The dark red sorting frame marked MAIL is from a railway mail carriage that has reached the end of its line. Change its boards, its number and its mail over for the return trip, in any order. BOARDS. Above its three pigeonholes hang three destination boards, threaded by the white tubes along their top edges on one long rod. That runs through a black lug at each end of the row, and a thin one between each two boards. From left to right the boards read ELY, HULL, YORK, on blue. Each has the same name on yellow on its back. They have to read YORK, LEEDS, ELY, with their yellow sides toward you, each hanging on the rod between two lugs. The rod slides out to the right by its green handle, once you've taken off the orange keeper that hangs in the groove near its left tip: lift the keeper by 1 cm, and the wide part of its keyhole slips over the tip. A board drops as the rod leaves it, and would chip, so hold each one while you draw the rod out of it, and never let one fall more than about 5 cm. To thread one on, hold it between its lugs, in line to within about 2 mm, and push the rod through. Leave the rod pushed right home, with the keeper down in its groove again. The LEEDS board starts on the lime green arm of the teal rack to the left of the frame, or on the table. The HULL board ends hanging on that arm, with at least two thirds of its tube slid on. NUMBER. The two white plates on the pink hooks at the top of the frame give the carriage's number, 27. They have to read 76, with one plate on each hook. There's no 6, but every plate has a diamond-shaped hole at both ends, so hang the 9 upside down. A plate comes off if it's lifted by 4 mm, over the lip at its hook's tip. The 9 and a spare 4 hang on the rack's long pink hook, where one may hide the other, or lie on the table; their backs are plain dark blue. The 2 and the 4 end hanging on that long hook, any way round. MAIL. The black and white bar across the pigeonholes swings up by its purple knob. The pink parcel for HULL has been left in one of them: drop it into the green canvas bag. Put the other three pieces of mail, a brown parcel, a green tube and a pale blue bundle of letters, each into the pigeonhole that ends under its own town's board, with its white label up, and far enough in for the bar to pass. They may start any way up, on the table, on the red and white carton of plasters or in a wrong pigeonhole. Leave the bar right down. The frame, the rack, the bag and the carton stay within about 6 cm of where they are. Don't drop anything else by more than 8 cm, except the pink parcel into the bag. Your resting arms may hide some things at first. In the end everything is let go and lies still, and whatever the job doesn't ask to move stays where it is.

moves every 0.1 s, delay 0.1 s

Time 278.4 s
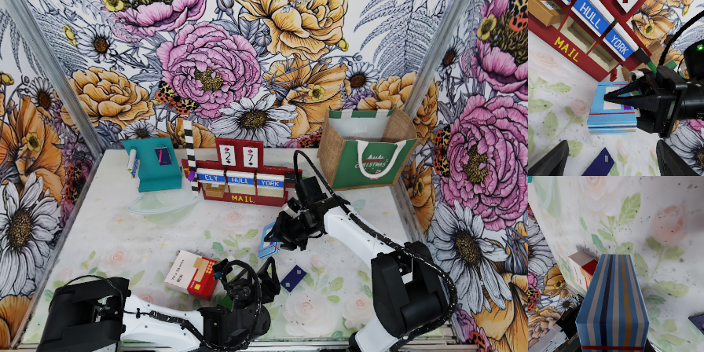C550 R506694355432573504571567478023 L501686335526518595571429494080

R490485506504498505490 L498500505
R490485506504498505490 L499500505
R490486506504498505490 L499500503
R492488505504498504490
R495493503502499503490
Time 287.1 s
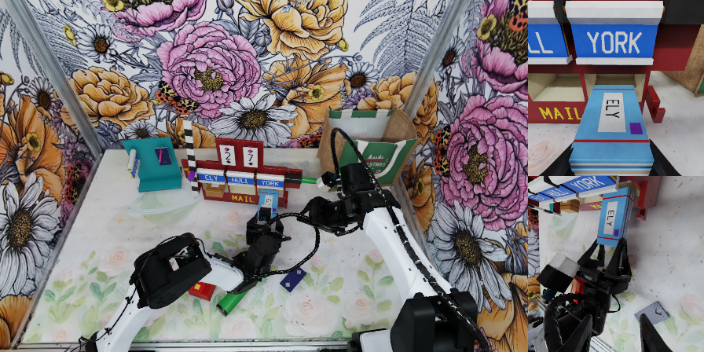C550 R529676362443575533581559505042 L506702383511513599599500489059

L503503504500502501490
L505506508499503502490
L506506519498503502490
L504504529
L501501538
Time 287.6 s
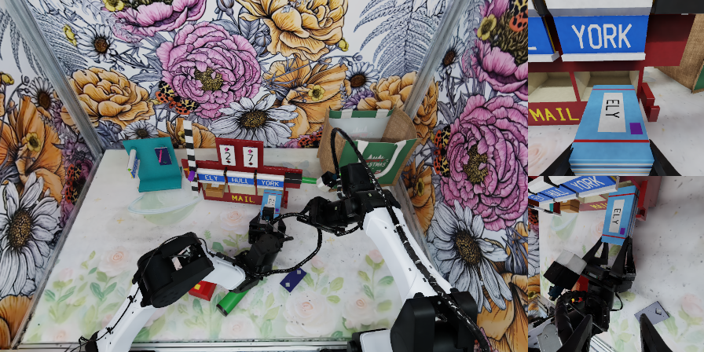C550 R529676362443575533581559505042 L509703385514513598599501486059

L500502539
L500500537499500500490
L501497535500500499490
L500501524
L499506515
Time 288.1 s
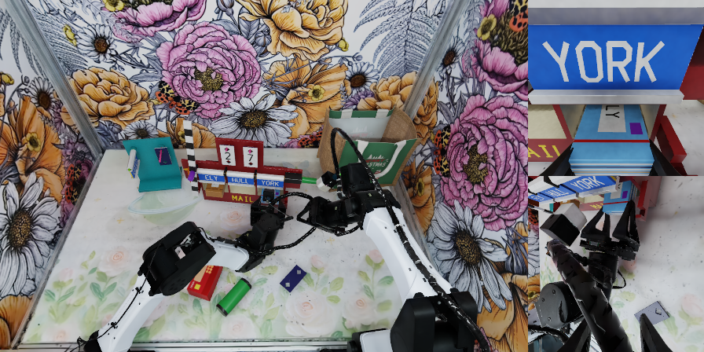C550 R529676362443575533581559505042 L509702401512513599599499488059

L499508506
L500506503
L499501503
L499501503
L499501503
L498501502
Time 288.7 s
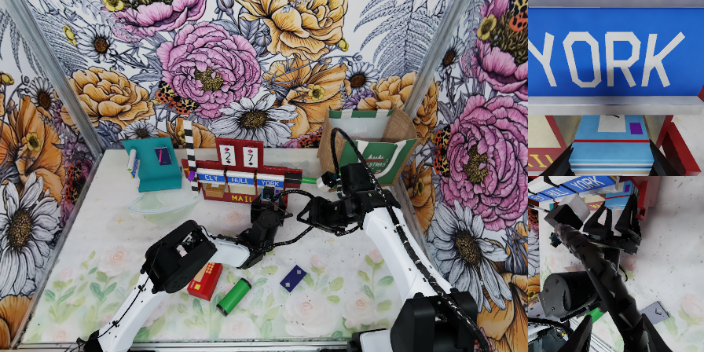C550 R529676362443575533581559505042 L509703402513513598599500487059

L498501502
L498501502
L498501502
L498501502
L498501502
L498501501
L498501501
L498501501
L498501501
L498501501
L498501501
hold
L498501501499500500514
L498500500499500500511
L500499496500499499507
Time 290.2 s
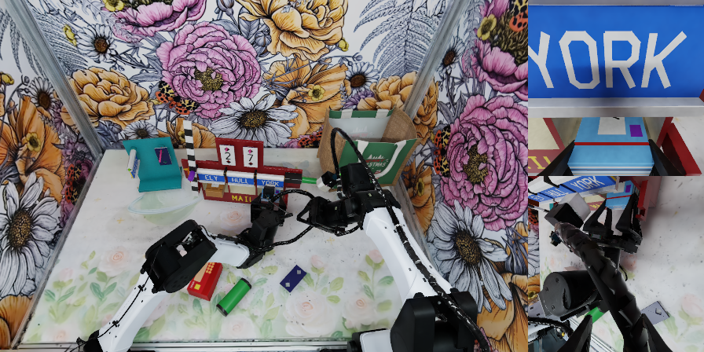C550 R529676362443575533581559505042 L508704404513514598599500487070

L507497488
L503493476
L498491465500497499500
R501501499499502500500 L495493457498499503500
R502502499497504500500 L498482457498502503500
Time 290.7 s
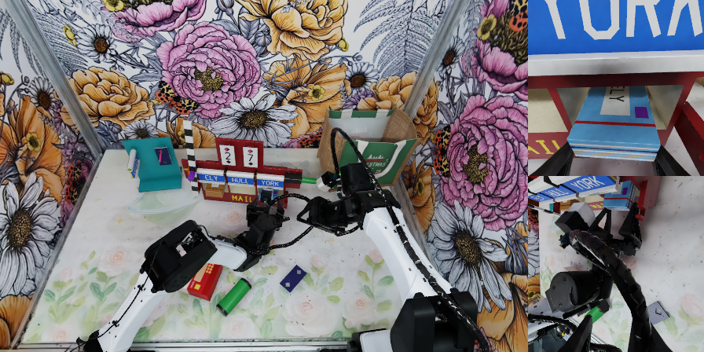C550 R529676362443575533581559505042 L505711398512519597599505487070

R494509494487509501520 L487465481497503504500
R486514490479513501520 L472458504495502506500
R467521482468517498511 L461455519493501507500
R451523477462519496500 L453456525492500508500
R443523471462522491500 L453462516491502509500
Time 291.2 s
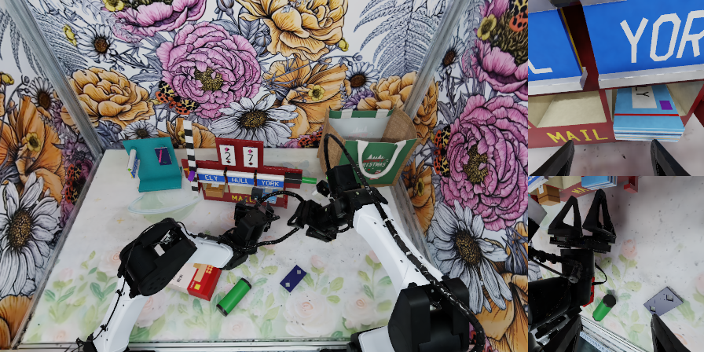C550 R523682358446582520580557483061 L496703398512527595598511485070

R443525467462525487500 L450462513492501508500
R447528459466527481500 L441459513493499507500
R450528455469527478500 L444461507492501507500
R456525456477523478500 L451467495490503506500
R461521460484521480500 L451459493492503504500
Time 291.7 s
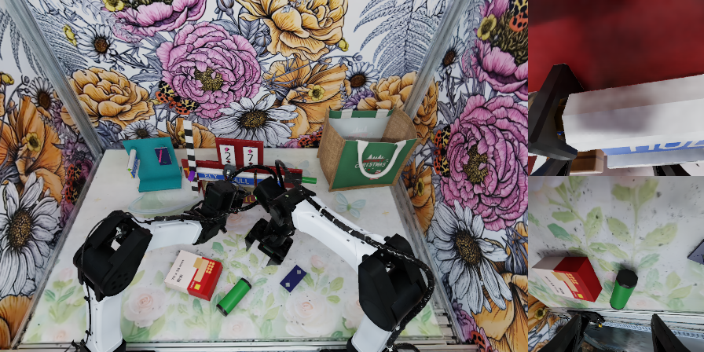C550 R496694342464593489582526449062 L473695405507543590597518484069

R468518469491517484500 L447453490494502502500
R471517475495513487500 L445450489496501501500
R483519483497509490500 L445449484497501501500
R491521488498506492500 L438451481497498503500
R499517494499505494500 L425452484499493502500
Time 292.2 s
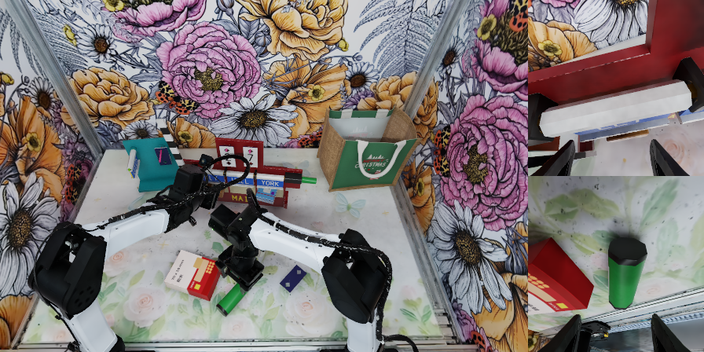C550 R482704328478596481577505436062 L459684400519557580593515468068

R503514495499503495500 L413456486499487503500
R504510497500502495500 L404465486498481505500
R504506498500501496500 L393465487500474509500
R504505498501500496500 L389466490502469511500
R504504498500500496500 L386470493502465513500
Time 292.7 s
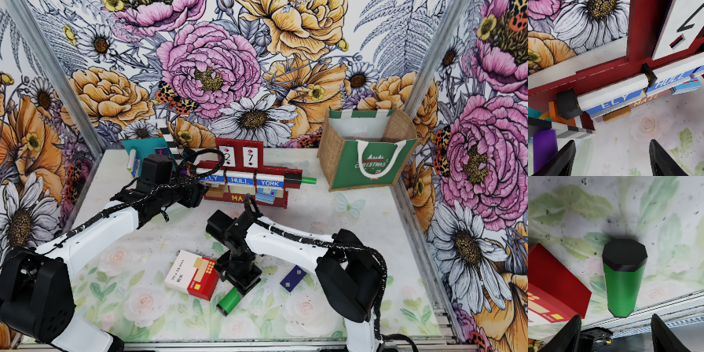C550 R482706327479596481575503434062 L453673390540559570587500451067

R504504498500500496500 L393477502504463515500
R504504498500500496500 L426485499503473513500
R504503498500500497500 L485490491502492507500
R503502498 L502488491503499504500
R503501498 L505485492504500503500
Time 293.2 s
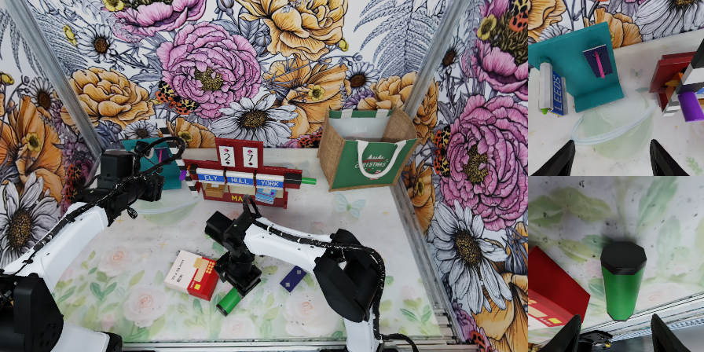C550 R483707327481596481575502434062 L422671393505562579598513484068

R502500498 L506485492504501502500
R502500499 L507485492504501502500
L507485493504501502500
L506488494503501501500
L502495496
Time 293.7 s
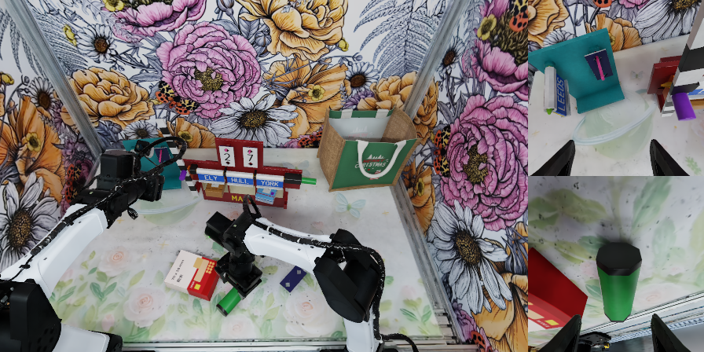C550 R483707327482597481575501434062 L424667392505559581598514483068

hold
L500503499
L501502500
hold
hold
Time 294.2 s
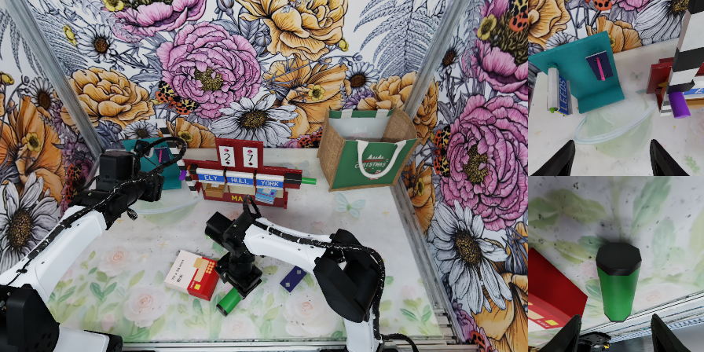C550 R483707327482597481575501434062 L424667391505559580598515484068

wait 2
R496510500501500501500
R493520501502501503500
R492525499502500502500
R490525499502500502500
R490521498501500502500
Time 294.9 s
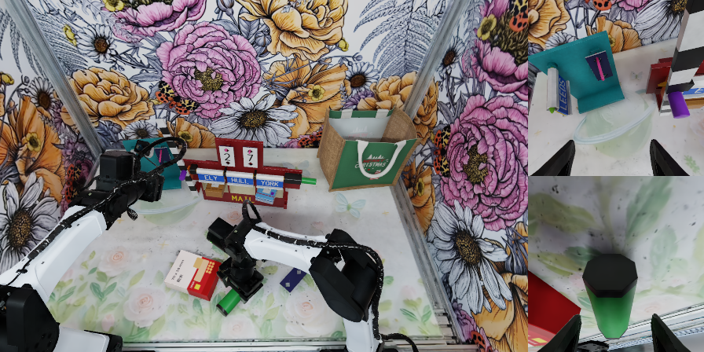C550 R484713325483597480575499434062 L424667391505559580598515483068

R493519497501500501500
R494512498
R494506499
R494501501
R495500502
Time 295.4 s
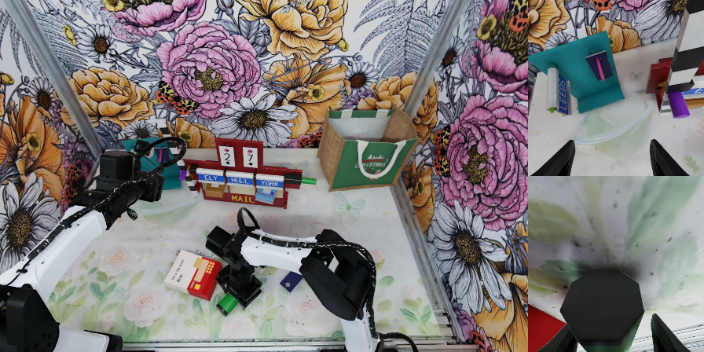C550 R483719324484597480575499434062 L424667391505559580598515483068

R495500501
R496500501
R496500501
R498500501
hold
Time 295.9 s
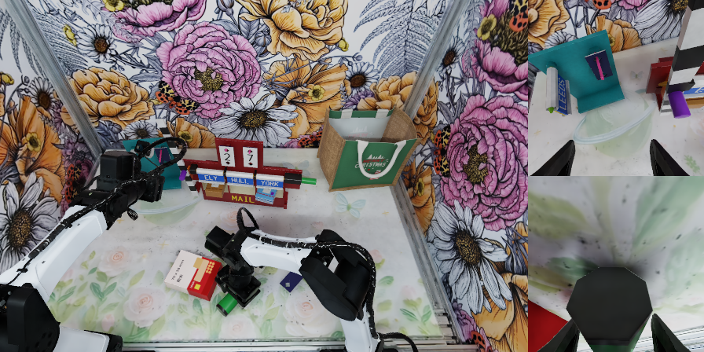C550 R482719324483597481575500434062 L424667391505560580597515483068

hold
R500500500500500500465
R500500500500500500465
R500500500500500500481
R500500500500500500490
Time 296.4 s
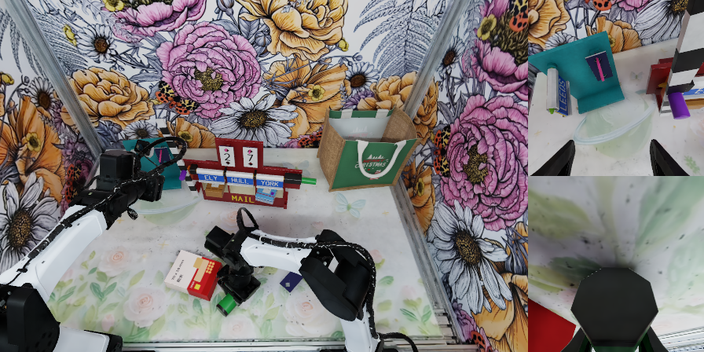C550 R482719324483597481575501434037 L424667391505559580598515483068

R500500500500500500490
R500500500500500500490
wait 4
R501486498499499500490 L511493496504499492490
R503471496498498500490 L523486491507498483490
R491452508502496511490 L537480472510500472494
R478436521507493523490 L545475453512502464500
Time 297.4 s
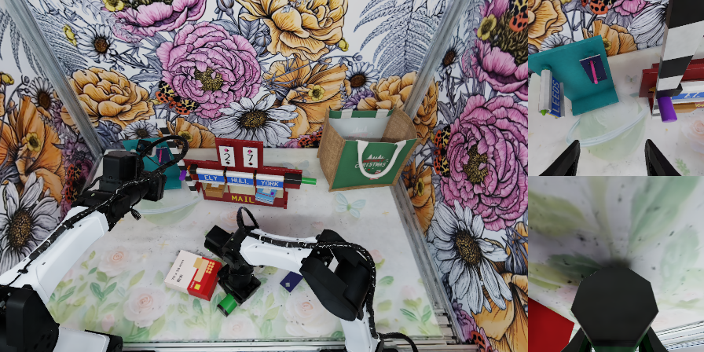C550 R482715324484597480576499435037 L430666389510556582599506484059

R482431538513493534490 L548473440513505456500
R489433552517494539490 L550471437512507451500
R498437560520496539490 L548481438508510448500
R500441560521495536490 L547489438505513448500
R493447558520495529490 L540501446501513456500
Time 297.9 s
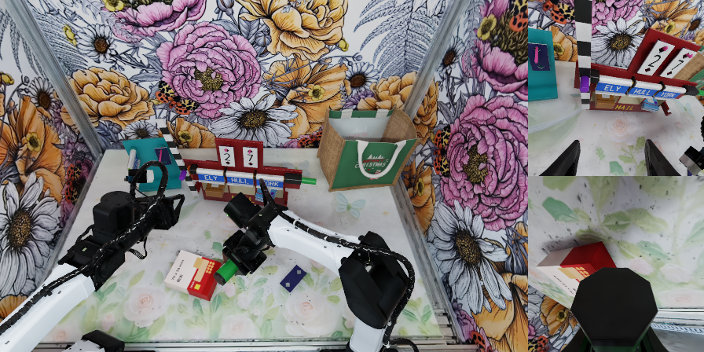C550 R481695343449586495569538438037 L449660363544530585586457471059

R487449557519496524490 L535506454499513464500
R479445555518496521490 L527507474498509475500
R473440556518496519490 L521508489497507482500
R475447548516496516490 L515507501498503489500
R480454539514496513490 L511509505498502494500
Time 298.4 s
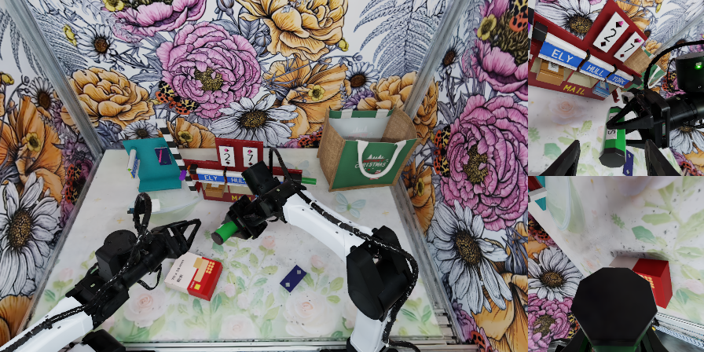C550 R476680363432573509558561446037 L460665353561519577565433465059

R486465525511496510490 L507507503499501497500
R490472519509497508490 L503503501
R494479512507497506490
R496482510506497505490
R497483508505498505490 L499501498
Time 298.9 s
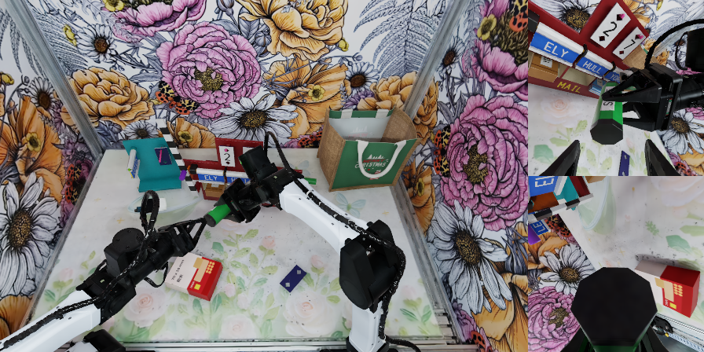C550 R473675369428569512556567450038 L462666354562519576564431465059

R498484507505498505490 L499502498
R499485507505498505490 L499503498
R499485507505498505490 L498503498
R498485507505498504490 L499501499
R497487505505498504490
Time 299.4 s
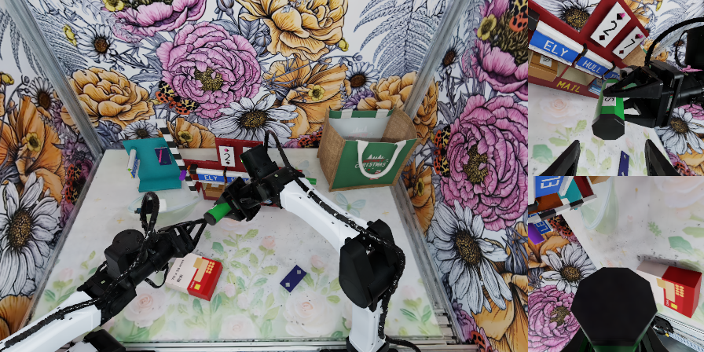C550 R473673370427568512555568451038 L463667354562518576563431465059

R497490503504499503490
R499496501
hold
hold
hold
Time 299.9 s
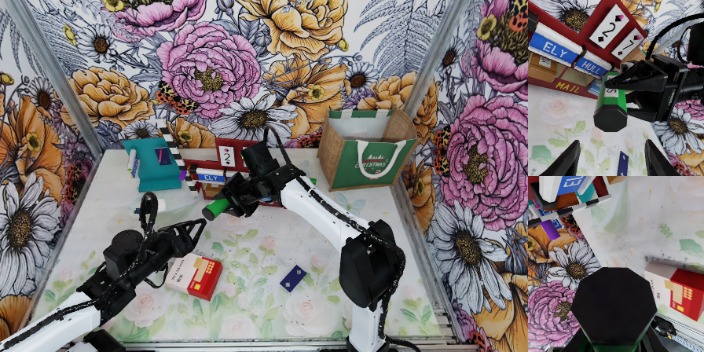C550 R472671371425565514553571455038 L462666353562517576563430465059

R501501498
R501501498
R501501498
R501500498
R501499499
R501498499
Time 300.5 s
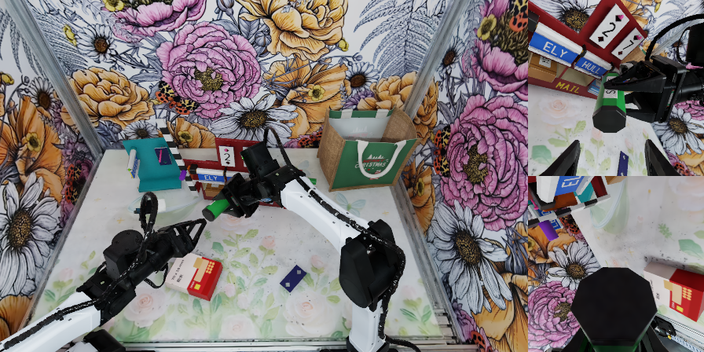C550 R472671371425565514554571455038 L462666353562517576563430465059

R501498499
hold
hold
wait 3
R496499497501499501490 L494504496498500501500
R493498495502499503490 L487506491497499501500
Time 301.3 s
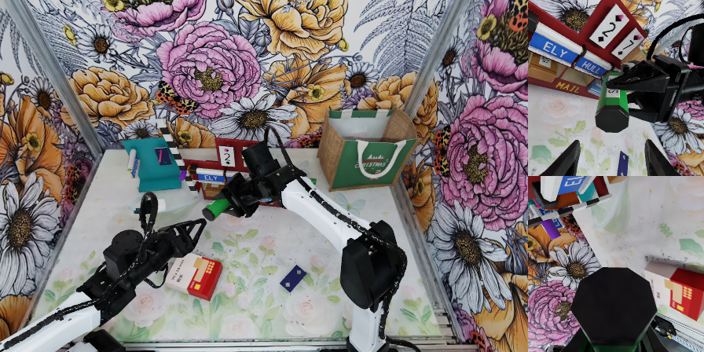C550 R472670371425565514553572455038 L462666353562517576563431465059

R495498496502499502490 L487501490499499500500
R497497498 L489496492501499499500
R496495499 L501498501
R497496499 L509503507499501501500
R497497499 L511506510498502501500
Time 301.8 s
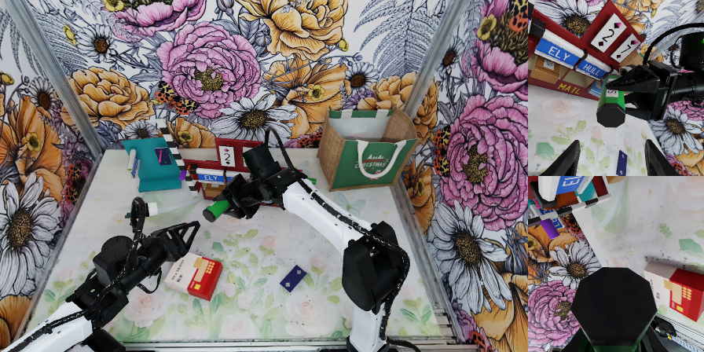C550 R472671370424564515553572455038 L460665351561516577562430465059

R497497499 L510501509499501500500
R497498499 L507494506
R497498499 L505485503503501497500
R497498499 L503484503503501497500
R497498498 L503486503503501498500
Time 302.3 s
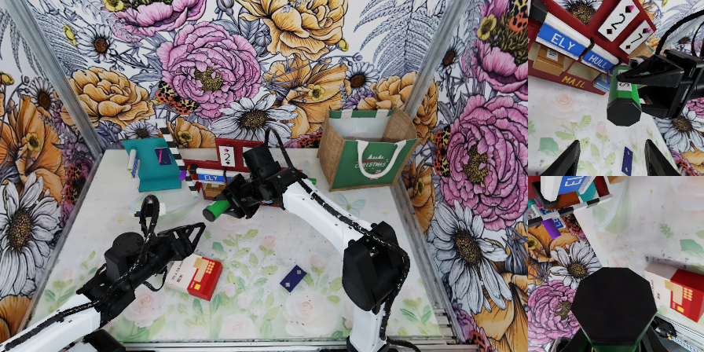C550 R472671370424564515552573456038 L461670353561521576564431467059

R498498498 L503486503503501498500
R499499499 L504486502503501498500
L503488502503501498500
L502492501
L501497501
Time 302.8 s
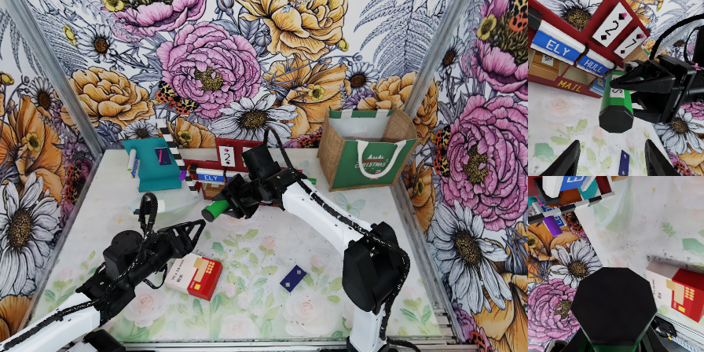C550 R471670370424563515552573456038 L462666353562517576563430465059

hold
hold
hold
hold
L506498508503500501500
L512495516506501502500
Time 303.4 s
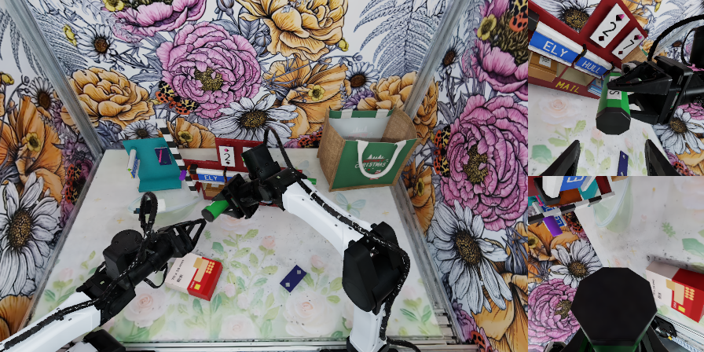C550 R471670370424563515552573456038 L462666354563517576562430465059

L514497520506500502500
L514498518506500502500
L513499515504500501500
L512502514501500500500
L507501510
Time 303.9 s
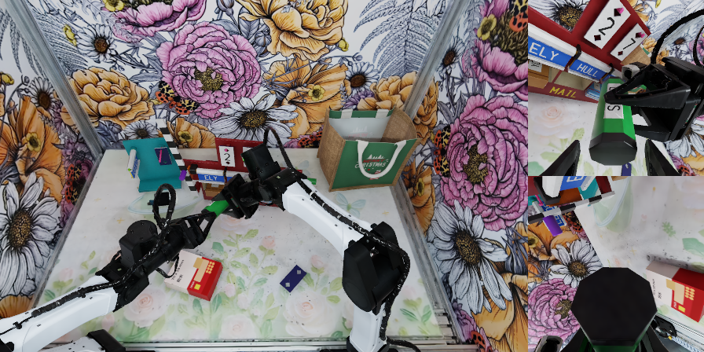C550 R471670370424563515552573457038 L468668361563518575563432463059

L503499505
L500498501
L500498501
hold
hold
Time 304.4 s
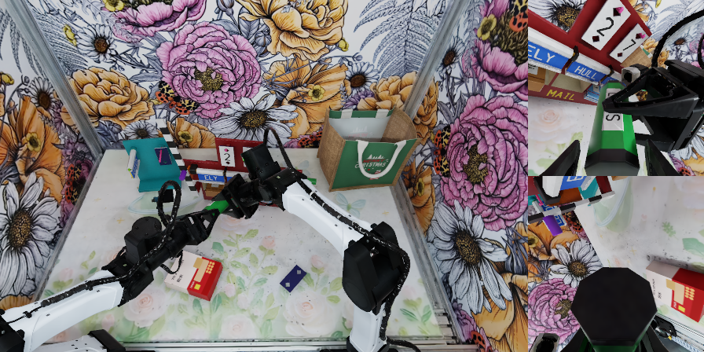C550 R471670370424563515552573457038 L469668362564517575563432462059

L499501500500499501468
L499501500500499501468
L499501500500499501483
L499500500500499500490
L499501500500499500490
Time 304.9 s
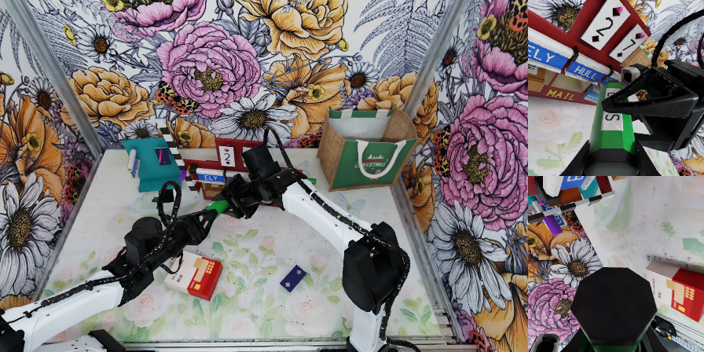C550 R471670370424563515552573457038 L470668362563517575563432463038

L499501500500499500490
hold
hold
hold
hold
R500500500499501500519
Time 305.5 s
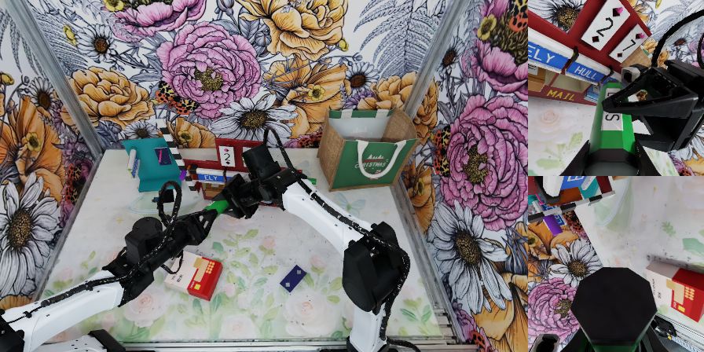C550 R471670370424563515552573457038 L470668362563517576563432463037

R500500500499501500519
R504502500498501499514 L499502499499500501490
R508504499497501498500 L499504498
R517500496497500497500 L489500498502497502490
R524495492497499496500 L479496498505493503490
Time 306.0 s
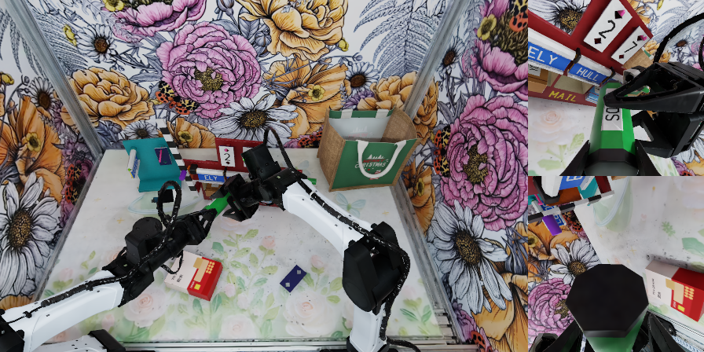C550 R472670370424563514553573456056 L469668363562517577564432464037

R533484495503497496500 L482496503511488507490
R539476499510497495500 L488497511517483511490
R557480507517498489500 L500507524519477517490
R569486512524499485500 L510518530519474522490
R570489511527498485500 L517533526516476527490
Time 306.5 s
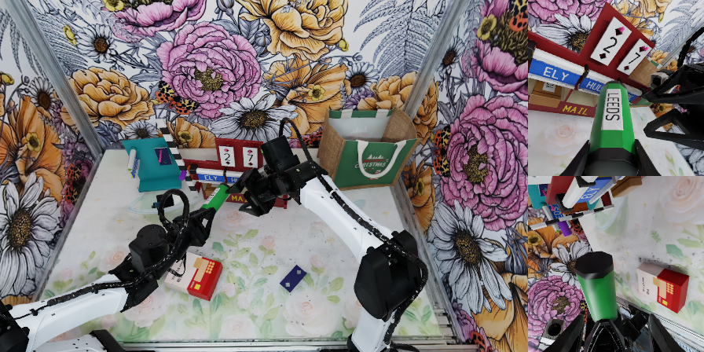C550 R485663371426565520556575464056 L469670365550513586576445464037

R567492507526498486500 L516532523517476528490
R555497503521498487500 L514529522517478526490
R546501502517498487500 L515533521515479525490
R532504501511498489500 L513535521511484523490
R523506500507499492500 L513536520508487520490
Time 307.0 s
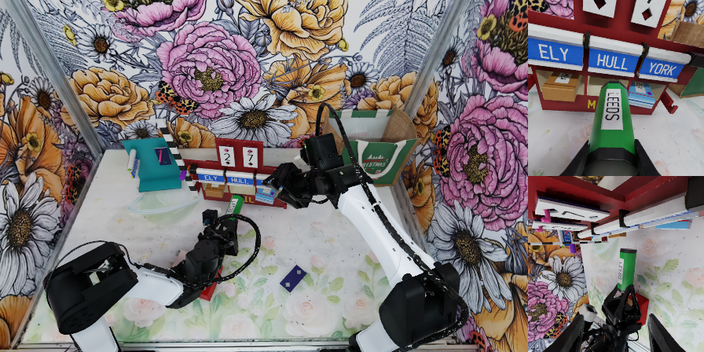C550 R510657374436565541566574487056 L481694372523516596597487479037

R513507499503499494500 L506523524505491514490
R508508498501499496500 L501514527504493509490
R505506499500500497500 L498504524503495505490
R505506499 L495502522502496503490
R505505499 L494504514500497503490
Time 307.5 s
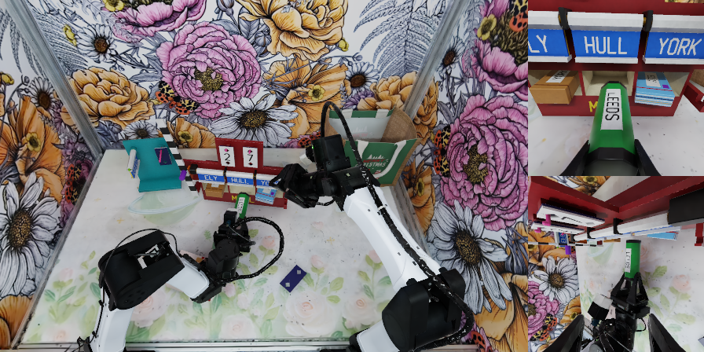C550 R512658374437565542569572490056 L484699380513512598599498487037

R505505499 L496506508500498503490
R504505499 L497508505499499503490
R503504499 L497509504499500503490
R501502499 L497508504
L497509504499500503490
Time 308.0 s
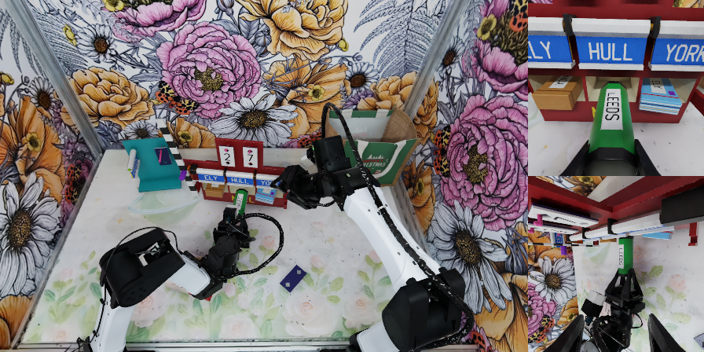C550 R513659374439567542570571490056 L484699381512511599599498488037

L498508504
L500505502
hold
hold
hold
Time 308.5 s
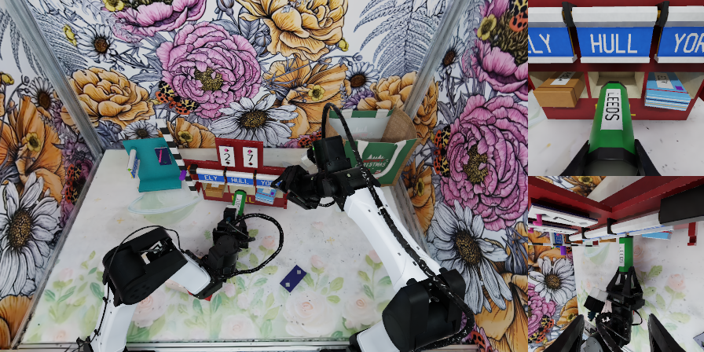C550 R513659374439567542570571490056 L483701382511512599599501489037

hold
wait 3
L501500503
L503500506
L503500509
L502502509
